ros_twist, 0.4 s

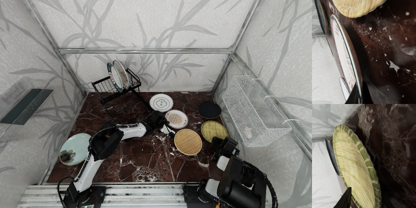R 279 -443 29, 75 -23 -62, -59 19 -79, 39. L 411 -147 28, 49 -63 -60, -36 48 -80, 5. Camera -49 -60 795, 64 0 -77, 0 -100 0

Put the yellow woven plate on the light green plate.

right_twist: {linear: {x: 0.003, y: -0.002, z: 0.002}, angular: {x: 0.00, y: 0.00, z: 0.01}}
right_gripper: {position: 0.000}
left_twist: {linear: {x: 0.029, y: -0.066, z: -0.001}, angular: {x: 0.00, y: 0.00, z: 0.00}}
left_gripper: {position: 0.000}
